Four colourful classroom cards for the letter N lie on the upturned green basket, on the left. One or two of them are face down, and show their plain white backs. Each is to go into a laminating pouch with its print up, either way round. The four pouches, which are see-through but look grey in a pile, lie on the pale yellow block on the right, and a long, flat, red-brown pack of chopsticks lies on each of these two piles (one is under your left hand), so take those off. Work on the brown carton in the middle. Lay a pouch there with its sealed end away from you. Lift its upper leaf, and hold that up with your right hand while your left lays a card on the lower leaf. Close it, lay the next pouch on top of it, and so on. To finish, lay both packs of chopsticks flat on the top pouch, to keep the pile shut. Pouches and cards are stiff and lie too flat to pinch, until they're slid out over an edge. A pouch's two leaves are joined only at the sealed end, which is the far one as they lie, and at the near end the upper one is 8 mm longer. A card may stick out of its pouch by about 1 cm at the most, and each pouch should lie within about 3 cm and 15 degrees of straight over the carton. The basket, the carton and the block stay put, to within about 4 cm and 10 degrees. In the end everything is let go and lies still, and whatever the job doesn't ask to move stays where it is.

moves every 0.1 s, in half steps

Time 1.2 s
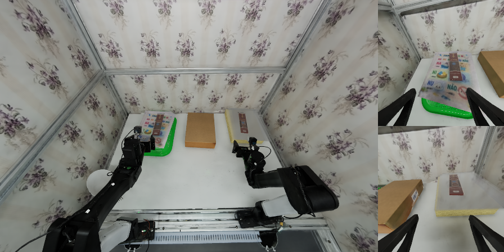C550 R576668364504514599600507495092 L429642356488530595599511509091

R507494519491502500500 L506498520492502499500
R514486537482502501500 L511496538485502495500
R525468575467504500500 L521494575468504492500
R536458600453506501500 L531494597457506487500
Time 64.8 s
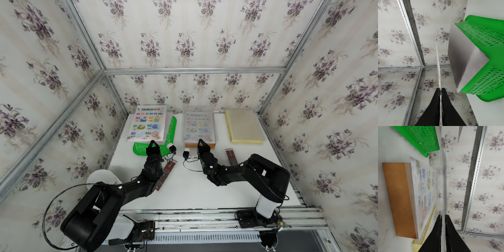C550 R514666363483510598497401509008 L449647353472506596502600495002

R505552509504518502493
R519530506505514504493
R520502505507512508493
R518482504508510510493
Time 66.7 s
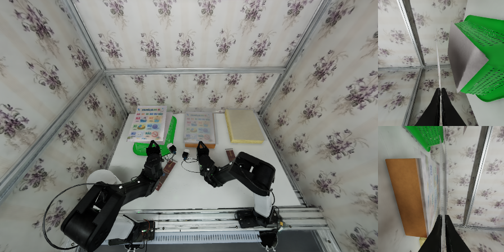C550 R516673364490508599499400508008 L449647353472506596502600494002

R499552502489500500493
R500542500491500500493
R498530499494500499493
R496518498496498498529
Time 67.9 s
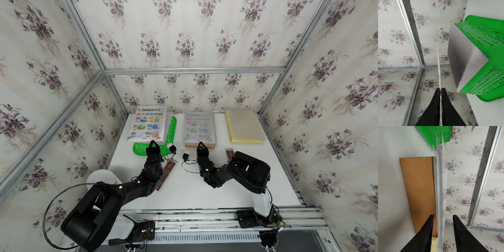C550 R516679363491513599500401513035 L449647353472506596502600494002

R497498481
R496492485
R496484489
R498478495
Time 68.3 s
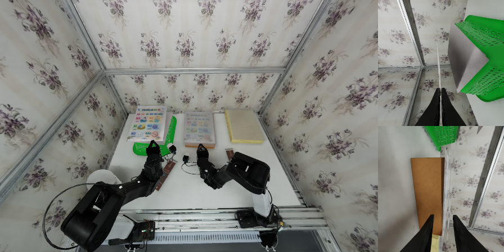C550 R516681362490516598498401516035 L449647353472506596502600495002

R500476496
R500474496
R499478497
R499488497
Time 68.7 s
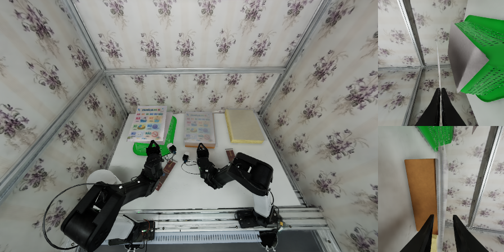C550 R516678361490514598500401514035 L449647353472506596503600495002

hold
hold
hold
hold
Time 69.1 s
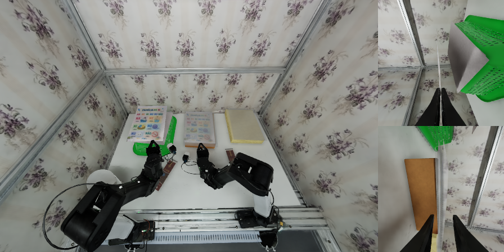C550 R516678361490514599499401514035 L449647353472506596503600495002

hold
R499500502500500500464
R499500502500500500464
R499500502500500500485
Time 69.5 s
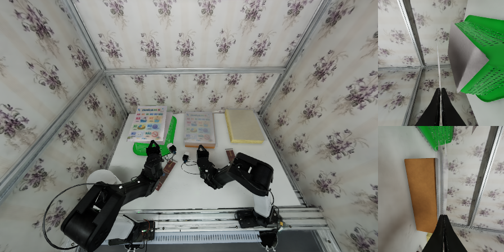C550 R516678361491514599500401514002 L449647353472506596503600495002

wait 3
R499484502
R499470502503500499498
R500438509494500499498
R502412516486502502498
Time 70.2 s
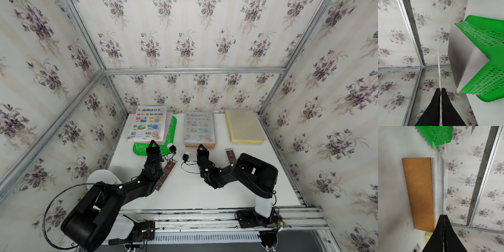C550 R516674361491516598499401516002 L449647353472506596503600495002

R500388529474502504498
R504388539463502503498
R513414545451500497498 L522502495497498501499
R516442542441498491498 L544504489
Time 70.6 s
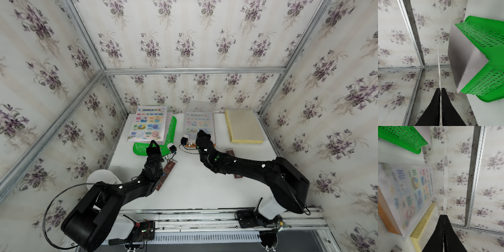C550 R515648369492524597508403524002 L451647353472506596503600495002

R515464535437496489498 L586508480491496500499
R513472530437494489498 L607516472486494502499
R512486523441494491498 L617522465482488505499
R508508521443494490498 L609530462480484506499
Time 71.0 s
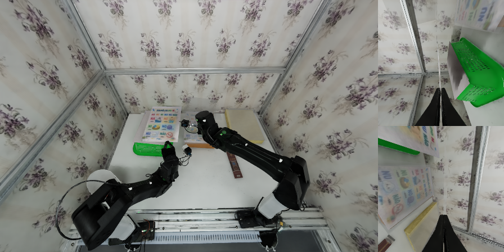C550 R516632376491542590510410543002 L473645350478508597505600492002

R506540505453494488498 L602538463478480510499
R503552493466494489498 L598540463480482511499
R503552488475494491498 L598542467483488512499
R498536495485496495498 L598546472487496514499
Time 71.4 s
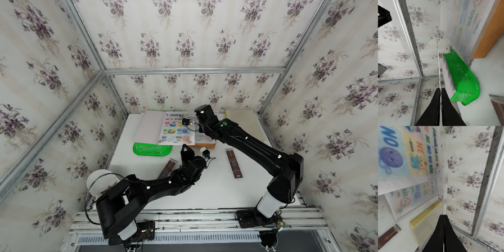C550 R518635375492555583505417556002 L496648346477515596506599486002

R497526501490496498498 L601548475492500514499
R496520505494498499498 L606544480494504513499
R495514506 L605538490497504512499
R498506505 L601534500500504511499
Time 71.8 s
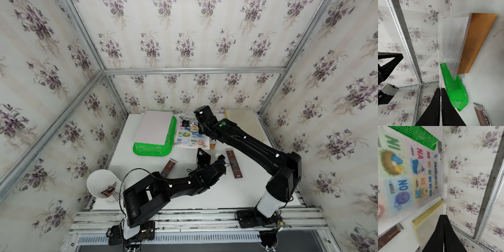C550 R517638375492559581503419559002 L517654345483517597503599483002

R498498504 L586534519500500511499
R501492503 L575536534501496512499
R501492503 L543540546501494512499
R499494502 L519542550502494514499
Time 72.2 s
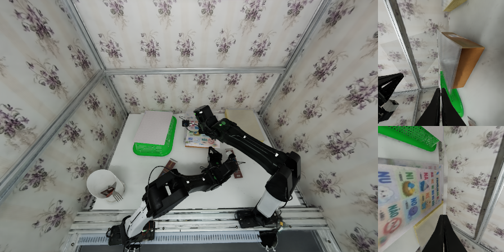C550 R517638375492559580504419559002 L531660350485516598504599485002

R500494500 L498544552503496512499
R500496500 L489540563507496510499
R500496500 L489528548503498508499
R500496500 L495516526501500507499
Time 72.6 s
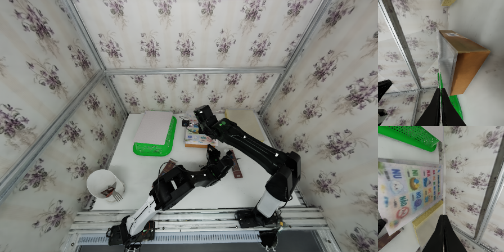C550 R517638375492559580504420559002 L530665358482512598502599488002

R500496500 L500506509499502508499
R500496500 L503504503499502508499
R500496500 L501506503499500508499
L499506502499500508499
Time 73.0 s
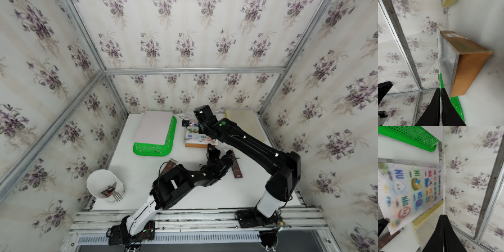C550 R517638375492559580504420559002 L530665358483512598501599488001

L499508502498500505499
L498508499
L497508501
L497506501
L498506499
L498506499
L498506499
L498506499
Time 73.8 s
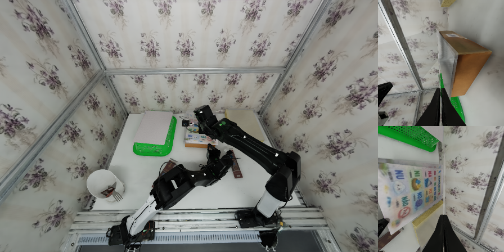C550 R517638375491559580504420559002 L531665358483512598500599488001

L498506499
L498506499
L498504499
L498504499
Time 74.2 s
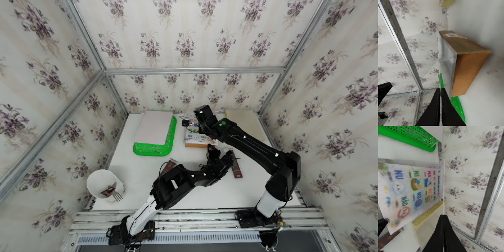C550 R517638375491558581504419559002 L530665358482512598500599487001

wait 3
L497504512499498502499
L496504523499496502499
L495504531
L492504536499494502499
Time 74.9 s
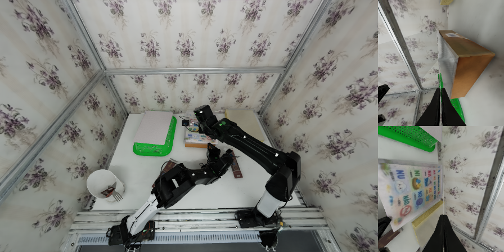C550 R517638375492558581504419558002 L531666361481512597500599487001

L493504525
L496502514
L498502504
hold
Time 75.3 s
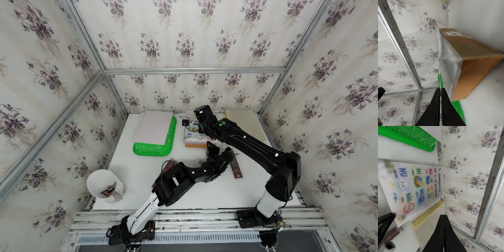C550 R517638375492558581505419558002 L530666364479512597501599488001

hold
L499502502498500504514
L499502502499500502510
L499500502499500502507
L501492503
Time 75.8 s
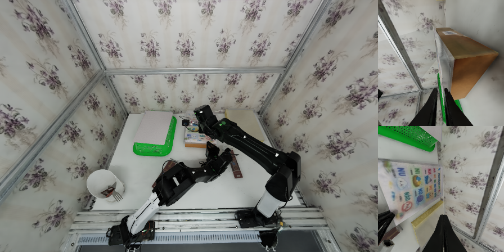C550 R517637375492558581504419558002 L530668364479514597497599486012

L501486503
L501486503504500495500
L504486502488500497500
L504486502473500497500
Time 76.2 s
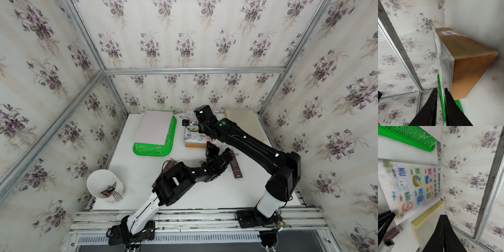C550 R517637375492558581504419558002 L530668364479516596497598483012

L504488500460500497500
L495488496452500498500
L488492488446498502500
L483498484444498503500
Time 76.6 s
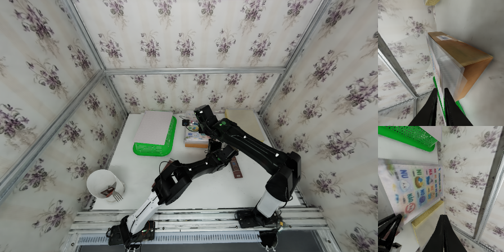C550 R517637375492558581504419558002 L533664368480535592499593464012

L481504469459498503506
L477524454473498507506
L475544443483498512510
L482522442492498507507
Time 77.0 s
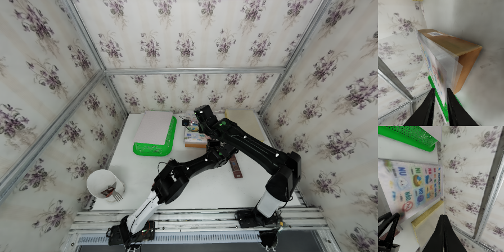C550 R517637375492558581504419558002 L530668365478547586496587451021

L494494455
L501470470504498495500
L500458480507498494500
L496456485507498494500
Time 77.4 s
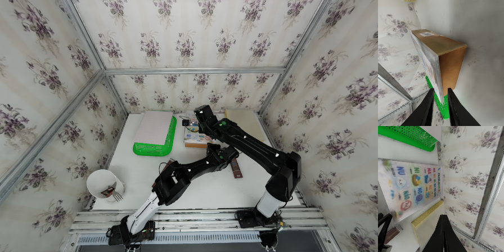C550 R517637375492558581504419558002 L530671362478548585495586450023

L495458487507498494500
L495460487507498494500
L498466490506498496500
L500480491
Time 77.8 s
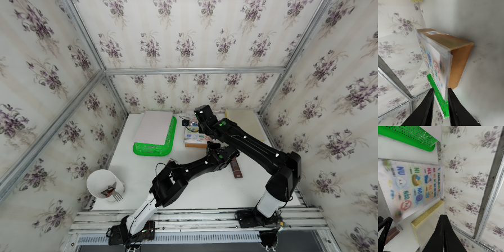C550 R517637375492558581504419558002 L530665361479547586498588452023

L499498493
L497506497
L496508500
L497506501
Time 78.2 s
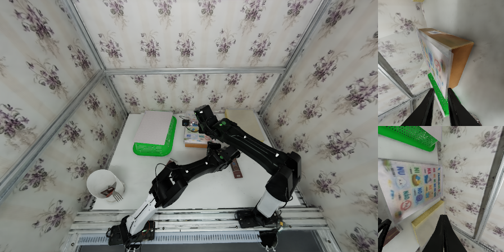C550 R517637375492558581504419558002 L530665360478546586498588452023

L497506501
L499504502
L499504502
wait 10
L479500497
L457498494
L416492486
L390468490502500495500
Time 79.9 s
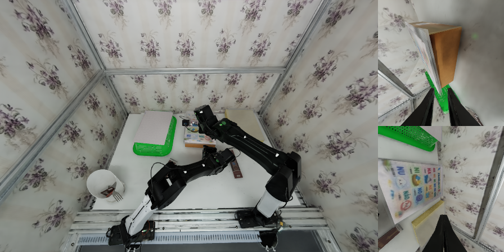C550 R517637375492558581504419558002 L520670356475548584491586449023

L374450498513500486500
L373446504519502482500
L371462503530506483500
L372472506536510483500
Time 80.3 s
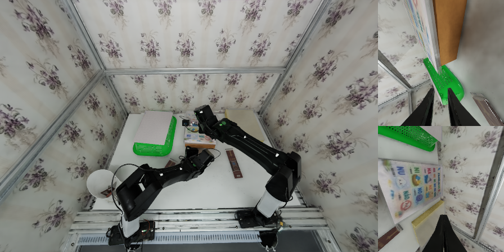C550 R517637375492558581504419558002 L498667354473544586493588453023

R499524487512500499499 L371474508545512483500
R498548475523500497499 L375464514550514481500
R498560471530500496499 L381448516556516479500
R488556477532500497499 L381438516560518479500
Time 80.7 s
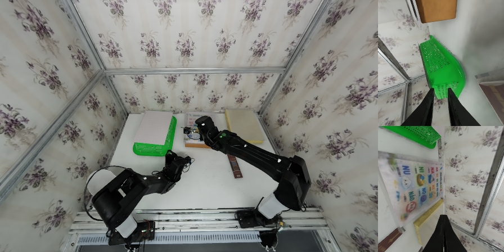C550 R519644371493552585504415552002 L470672350473533590493593464023

R486548487534500498499 L409430518557518480500
R488546488534500498499 L434426516554520483500
R488560483538498498499 L484432517543520487500
R489576480545498498499 L508448512530520492500
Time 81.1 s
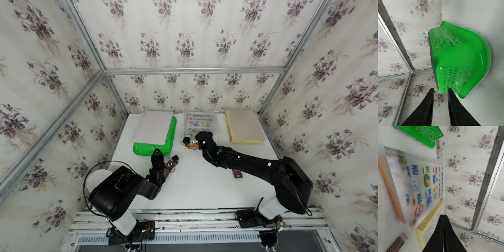C550 R519657367493537593502407537002 L452667350476516596498599483023

R490580484547500497499 L520460509520516494500
R486580492547500497499 L515472505515512496500
R486562498540500498499 L512482503510510498500
R490546498534500498499 L509488500507508499500
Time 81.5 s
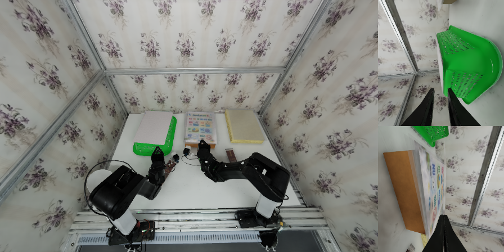C550 R518672365493519598500402519002 L454664351480511597499599489023

R494524499524500500499 L506492501505506498500
R494514499517500501499
R494502499511500500499
R496498500508500501499
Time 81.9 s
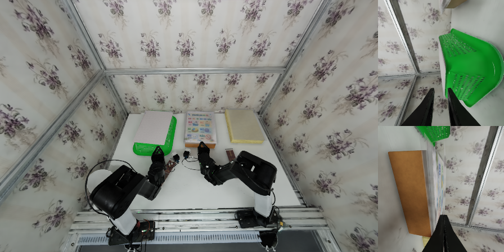C550 R518675365493514599499401513002 L455663351483509598500600491023

R496496500508500501499
R496496500507502503499 L496502498
R495496502507502503499 L498504499
R495496502505502502499
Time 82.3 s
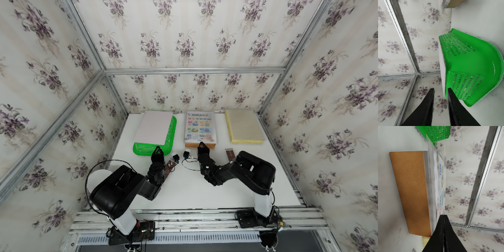C550 R518675365492513599498401513002 L455663351483509598500600491023

R497494501505502502499
R499492502
R499490502
R499490502
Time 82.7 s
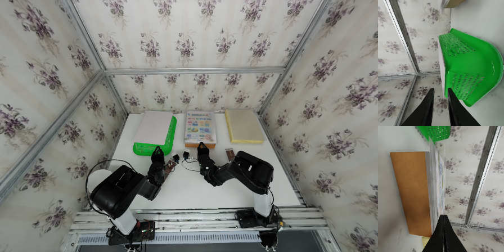C550 R517676365493512599498401511002 L455663351483509598500600491023

R498490504
R498492504
R498494504
R499496502
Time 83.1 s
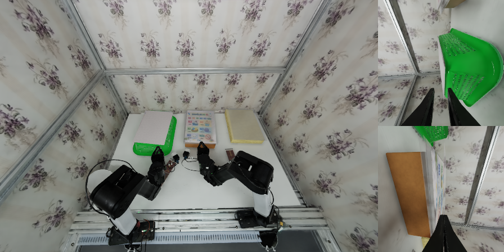C550 R517675365493511599499401510002 L455663351483509598500600491023

hold
hold
hold
R500500500500500500514
R500500500500500500510
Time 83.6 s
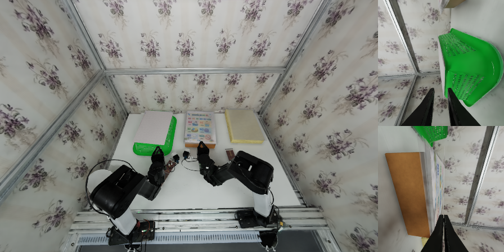C550 R517675365493510599499401510004 L455663351483509598500600491023

R500500500500500500507
hold
hold
hold
R500500500493500501500
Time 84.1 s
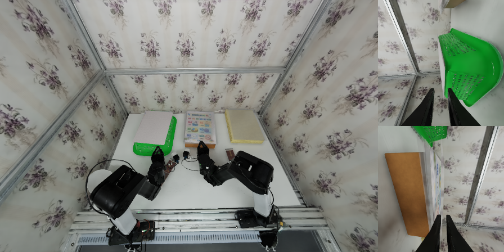C550 R517674365493510599499401510012 L455663351483509598500600491023

R500500500484500502500
R501498503470500504500
R502490501458500505500
R500490500451498506500
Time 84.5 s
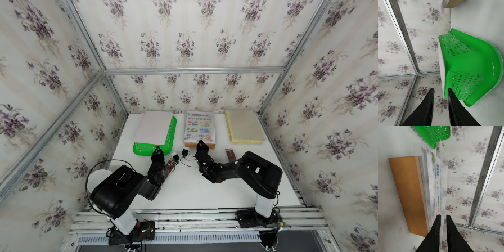C550 R516672366493520598502402521012 L455663351483509598500600491023

R506508496444498503500
R512530492445498500500
R516542485448498494500
R514536469461496493504 L522504505
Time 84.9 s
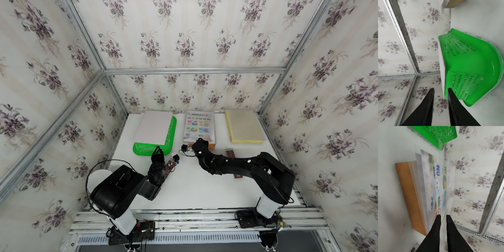C550 R515672366493540592504408540012 L455663351483509598500600491023

R511520457475498497500 L542508508
R510504448485498500507 L544510520
R509494445490498502505 L534508526
R561492442501498498506 L511506520
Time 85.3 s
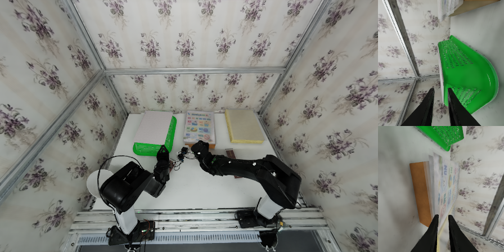C550 R515673360491545589503411545020 L462664354485508598500600491023

R617492445511502496500 L500504509
R659484449520502496505 L496504500
R663466464527502499500 L496506498
R653462486528498502500 L496506498
